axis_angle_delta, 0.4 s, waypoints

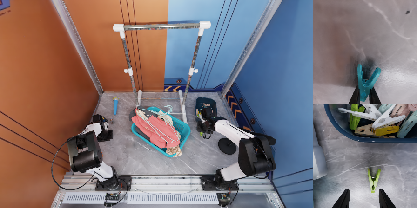R 323 -262 66, 36 -5 -93, -22 -97 -3, 43. L 274 404 19, 18 4 -98, 17 -98 -1, 14. Camera -127 57 878, 64 0 -76, 0 -100 0

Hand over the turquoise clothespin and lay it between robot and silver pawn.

right position: -0.9 -1.1 -0.6; rotation: -0.38 0.66 -0.65 3.8; gripper: 4.4
left position: -0.9 -0.4 -0.8; rotation: -0.69 0.45 -0.57 1.7; gripper: 0.0
